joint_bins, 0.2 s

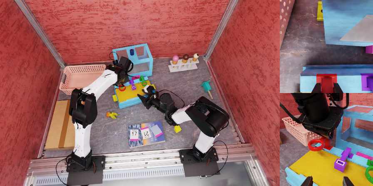R joints 37 101 30 65 -9 0, 341 -18 140, 69 71 -11, 72 -70 1, 35. L joints -28 123 106 -49 -19 -38, 470 113 107, 48 12 -87, 24 -97 0, 14. Camera -119 4 887, 53 -1 -85, -6 -100 -2

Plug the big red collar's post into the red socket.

128 128 128 128 128 128 102 128 127 128 127 127 130 86
